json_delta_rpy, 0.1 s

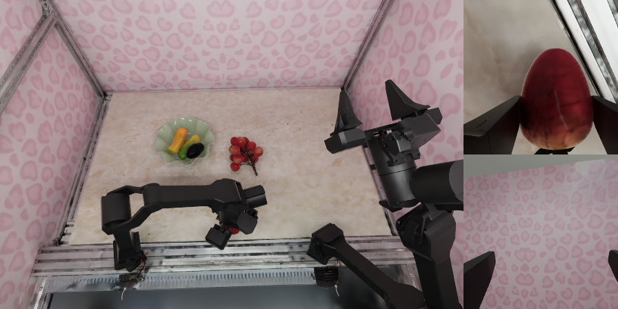R 157 -263 570, 90 23 38, 25 -97 0, 86. L 84 -11 63, 0 -1 -100, -86 50 0, 45. Camera -170 -14 901, 53 -1 -85, -3 -100 0

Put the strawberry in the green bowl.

{"left": {"position": {"x": 0.5, "y": -0.1, "z": -0.1}, "rotation": {"roll": 0.0, "pitch": 0.0, "yaw": 0.3}, "grip": 0.32}}
